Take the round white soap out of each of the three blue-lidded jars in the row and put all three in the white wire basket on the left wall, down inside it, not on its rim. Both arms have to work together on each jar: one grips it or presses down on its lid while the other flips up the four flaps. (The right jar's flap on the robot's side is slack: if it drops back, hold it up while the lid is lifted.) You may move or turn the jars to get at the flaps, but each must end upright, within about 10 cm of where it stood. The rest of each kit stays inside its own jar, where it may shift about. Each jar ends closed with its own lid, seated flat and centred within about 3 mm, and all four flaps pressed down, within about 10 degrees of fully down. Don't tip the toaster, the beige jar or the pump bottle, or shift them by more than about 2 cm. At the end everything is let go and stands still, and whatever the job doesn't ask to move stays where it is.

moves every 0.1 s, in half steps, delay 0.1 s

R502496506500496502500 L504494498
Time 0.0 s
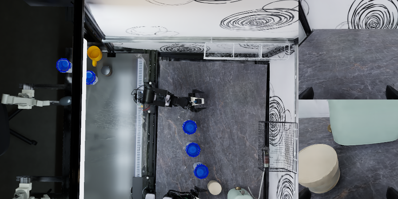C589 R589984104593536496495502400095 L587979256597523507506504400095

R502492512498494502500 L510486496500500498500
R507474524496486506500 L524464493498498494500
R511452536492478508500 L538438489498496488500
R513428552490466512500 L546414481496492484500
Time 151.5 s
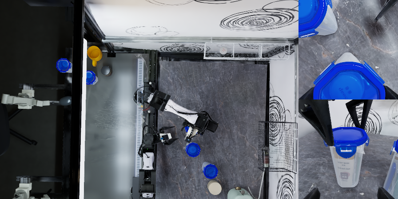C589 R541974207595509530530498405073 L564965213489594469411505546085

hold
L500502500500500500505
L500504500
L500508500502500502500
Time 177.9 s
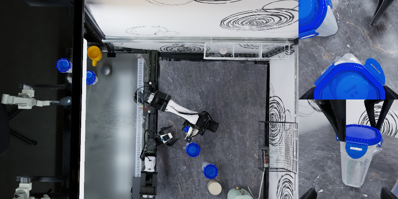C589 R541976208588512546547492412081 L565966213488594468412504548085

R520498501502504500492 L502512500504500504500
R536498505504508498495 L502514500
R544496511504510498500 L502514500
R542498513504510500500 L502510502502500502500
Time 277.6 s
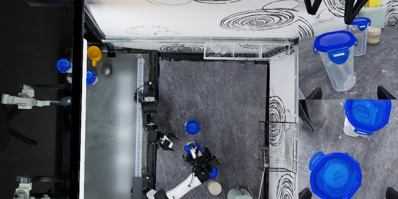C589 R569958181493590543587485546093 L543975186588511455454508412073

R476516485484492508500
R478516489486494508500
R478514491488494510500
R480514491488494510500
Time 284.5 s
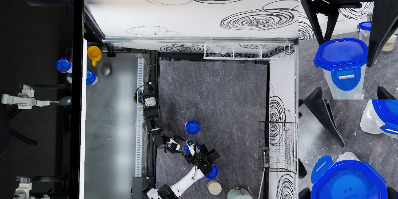C589 R566969181482594530585500552093 L554975184593510465465505406073

hold
R500500500500500500495
R500500500500500500495
R500500500500500500494
R500500500500500500494
R500500500500500500494
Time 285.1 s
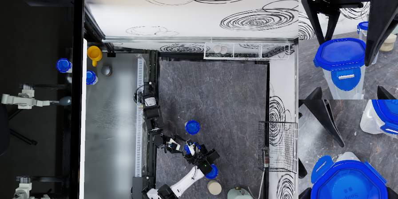C589 R566969181482594530585500552087 L554975184593510465465505407073

R500500500500500500494
R500500500500500500495
R500500500500500500495
R500500500500500500507 L502498500500498498500
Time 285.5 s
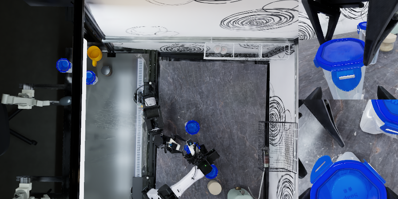C589 R566969181482594530585500552086 L554975184593510465465505407073

L506498500
R500502500 L512498498498496498500
R500504500 L516498496498494498500
R500506500500500502500 L518498494498492498500
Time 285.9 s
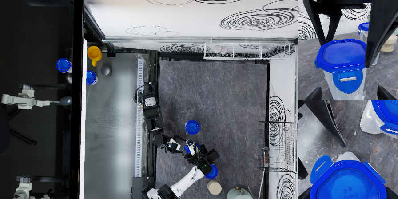C589 R566969181482594530585500552086 L556974184594509467466503406073

R500510500 L518500496498492498500
R500510500 L520502497498492500500
R500510500 L522504499500490500500
R500508500 L524504499500490500500
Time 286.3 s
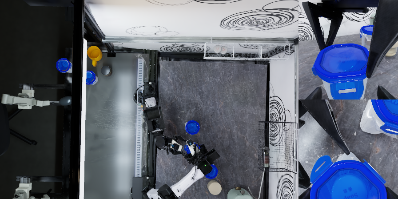C589 R566969181482594530585500552086 L558973183595508469468502405073

R500510500 L524508497502490500500
R500508500 L522512499502490500500
R500508500 L520512499502492500500
R500508500 L518512502502492500500
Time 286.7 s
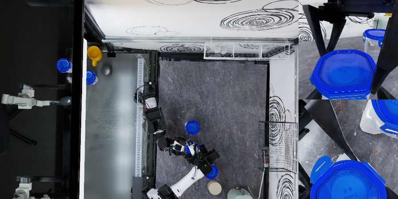C589 R566969181482594530585500552086 L562973182596507473473501404073

R500508500 L518508500502494500500
R500508500 L518506498500494500500
R500508500 L516506496
R498508498 L514508498502494500500
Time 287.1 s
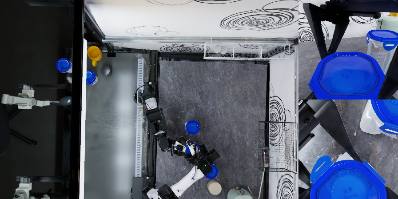C589 R566969181482594530585500552086 L564973182597507475475500403073

R498508498 L512508498
R498508498 L510506498
R498508498 L508506498
R498508498 L506506498
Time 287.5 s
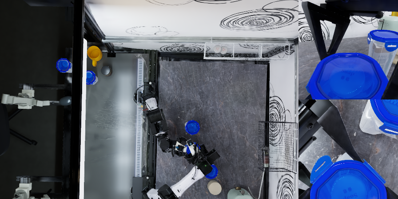C589 R566969181482593531586500552086 L565973181597507476476500403073

R498508498 L506506500
R498508498 L506506500
R498508498 L504504500
R498508498 L502504500
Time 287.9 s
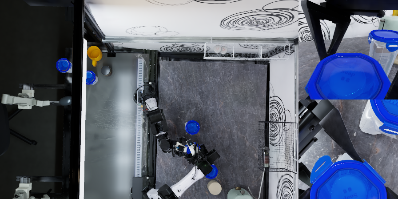C589 R566969181482593531586500552086 L566974181597507477477500403073

R498508498
R498508498
R498508498
R498508498
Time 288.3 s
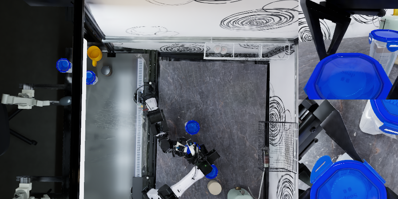C589 R566969181482593531586500552086 L566974181597507477477501403073

R498508498
R498508498
R498508498 L500500500500500500507
R498508498 L500502500500500500507
R498508498 L500502500500500500512
R498508498 L498502500500500500508
R498508498 L496498498498502500505
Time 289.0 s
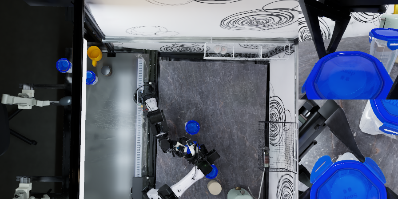C589 R566969181482593531586500552086 L566975181597507477477501403086

R498508496 L494496498
R498508496 L494498498498502500494
R498508496 L492498498500502500493
R498508496 L488500500
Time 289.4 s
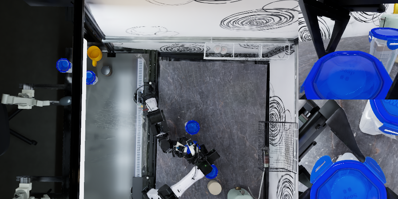C589 R566969181481593531586500552086 L566975181597508477477501403083

R498508496 L484502500502504500500
R498508496 L480504505502506502500
R498508496 L474506507504506502500
R498508496 L464504507504510502500
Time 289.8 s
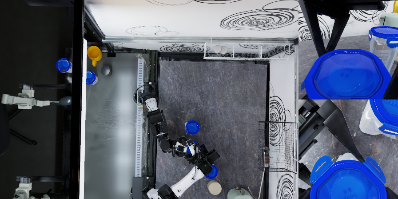C589 R566969181481593531586500552086 L565976182597508477476503403081

R498508496 L458498507502512500500
R498508496 L442490511500518500500
R498508496 L434482512498520500500
R498508496 L446478509496516500500
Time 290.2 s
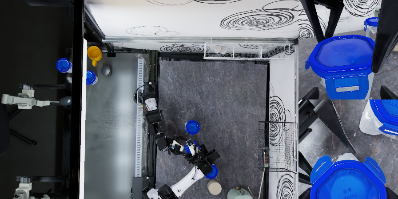C589 R566969181481593531586500552086 L559978183595511471470507405081

R498508496 L454478505494516500500
R498508496 L458486509496514500500
R498508496 L458490511498514500500
R498508496 L460488507496514500500
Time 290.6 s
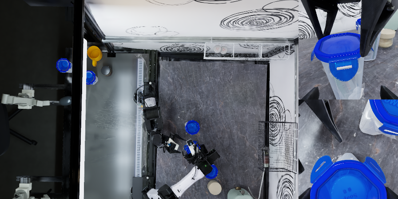C589 R566969181481593531586500552086 L552977185593511464463508408081

R498508496 L468484505494512500500
R498508496 L474484505494510500500
R498508496 L476486505494508500500
R498508496 L476488505496508500500
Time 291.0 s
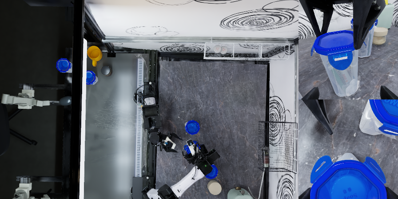C589 R566969181481593531586500552086 L547976185591511459458508409081

R498508496 L474488505496508500500
R498508496 L476488507496508500500
R498508496 L482488506496506500500
R498508496 L488492506
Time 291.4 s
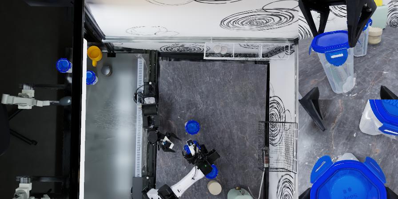C589 R566969181481593531586500552086 L545976185589511456455508411081

R498508496 L492492504
R498508496 L492492504
R498508496 L492492504
R498508496 L492492504
R498508496 L494492504
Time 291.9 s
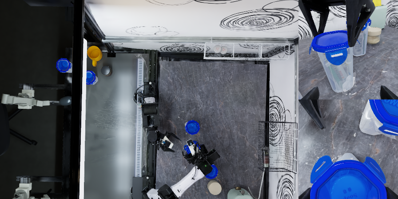C589 R566969181481593531586500552086 L544976186589511455454508411081

R498508496 L498496502
R498508496
R498508496
R498508496
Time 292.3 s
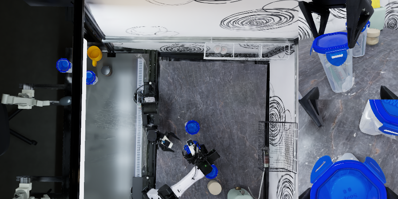C589 R566969181481593531586500552086 L543975186588510454454507412081

R498508496
R498508496
R498506496496498500504
R498506496
R498502496
R500500498
R500494498498498498500
R500492496
R498488496500498496500
R498484496
R498476496502498494500
R498470496502498492500
R496460494504498490500
R496450494506500488500
R494440494508500484500
R494430492510498482500
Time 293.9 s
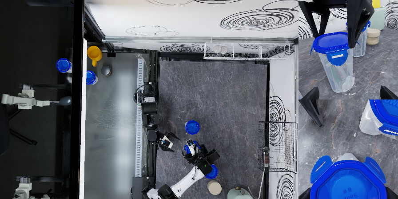C589 R566969181481593531586500552085 L543975186588510455454507412081

R498424488511500480500
R502422486511502480500
R509432478510506484500
R517440474508508486500
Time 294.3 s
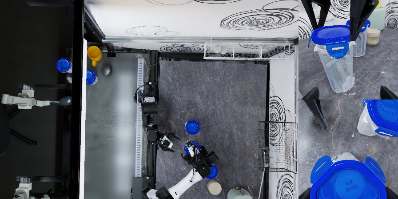C589 R565965181485593534586495551085 L543975186588510455454507412081

R515450476506506488500
R517452476506508488500
R513452478506506488500
R513450478506506488500
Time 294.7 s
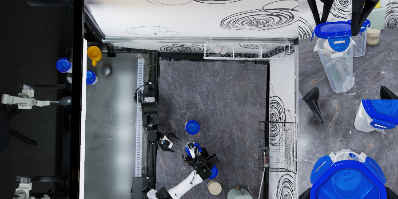C589 R567964178487593535587494549085 L543975186588510455454507412081

R513450476506506488500
R511450480506506488500
R509450480506504488500
R510450482506504488500
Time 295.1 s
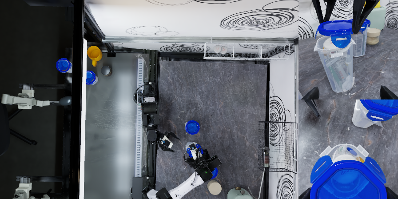C589 R569964176488593536588494546085 L543975186588511455454507412081

R508450484506504488500
R506450484504504486500
R506452486504502486500
R504452488504502486500
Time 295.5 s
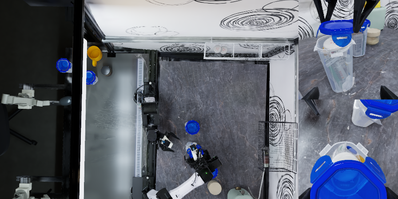C589 R570964176488592536589494546085 L543975186588511455454507412081

R506452488504502486500
R506452486504502486500
R504456488504502488500
R504468492502502490500
R504484496
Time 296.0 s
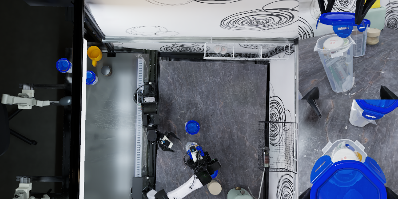C589 R570959175492592538589489544085 L543975186588510455454507412081

R504500498
R502506500
R502504502
R502504502
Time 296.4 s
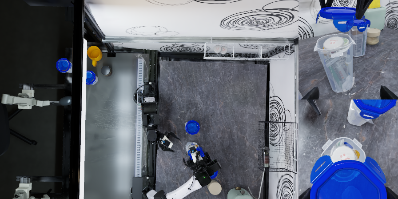C589 R570957174494592538589487544085 L543975186588510455454507412081

R502504502
R502504502
R502504502
R502504502
R502504502
R500504502
R500506502
R500502494 L500494496
R498498486500502500500 L500490492502502502500
R495488462502510498500 L499474478506504504500
R490478440504516496500 L501456464508506506500
R486468420504522494500 L501442452512510510500
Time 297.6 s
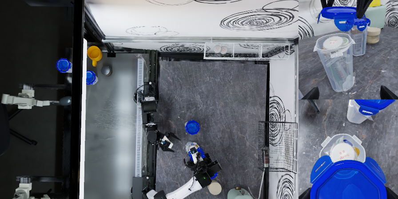C589 R571958171495592538590488542085 L543973185588512455454507412081

R486458414506524490500 L501448450522514513500
R484466426506522492500 L501470462528514513500
R482478424504524494500 L509484468535516519490
R484484422502526494500 L513492470537516523490
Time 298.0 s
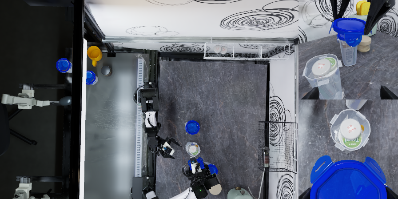C589 R569952157503592540594484529085 L544961176585518450448508415076

R486484424502526494500 L515488472535516525495
R488480422502526492500 L515488476531516529495
R486480420502526492500 L518498484533516533495
R484486430502522496500 L516504492531514531500
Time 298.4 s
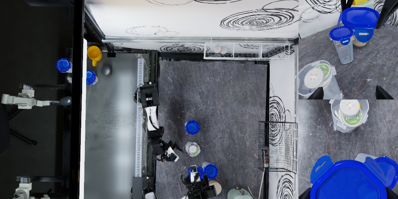C589 R568949144512591539597481514085 L548958171579535449443513419067

R485490444502518496500 L518504500531516535494
R483494456502512498500 L518510506533518539495
R483500472500506500500 L522512515537520543488
R484498486 L521512523539520547490
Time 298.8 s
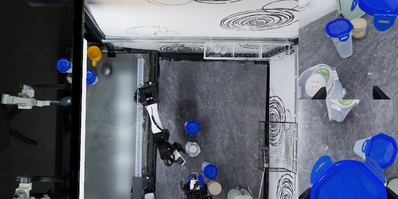C589 R567948136517591538598479505085 L552956171571550451438513423060

R486500498 L513516532541524547495
R486500500 L509516538541526547500
R486500500 L507518544543528547500
R486500500 L505516546543528549500
